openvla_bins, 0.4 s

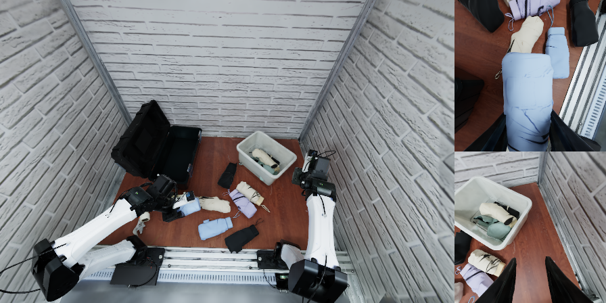R 330 104 782, 18 -5 98, 96 23 -16, 45. L -205 257 778, 38 44 81, 32 76 -56, 50. Camera 915, 3 -63 -78

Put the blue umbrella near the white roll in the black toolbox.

128 128 128 128 128 128 123 117 51 159 139 96 92 22
